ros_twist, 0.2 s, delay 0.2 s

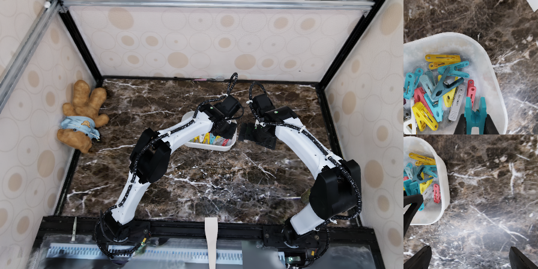R 323 -169 149, 23 9 -97, -20 -97 -13, 88. L 390 -74 94, 31 -28 -91, -43 -89 13, 16. Camera -126 17 961, 50 1 -87, 3 -100 0

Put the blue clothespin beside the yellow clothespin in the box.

right_twist: {linear: {x: 0.001, y: 0.003, z: 0.004}, angular: {x: 0.00, y: 0.00, z: 0.00}}
right_gripper: {position: 0.089}
left_twist: {linear: {x: -0.001, y: 0.006, z: -0.001}, angular: {x: 0.01, y: 0.01, z: 0.01}}
left_gripper: {position: 0.000}
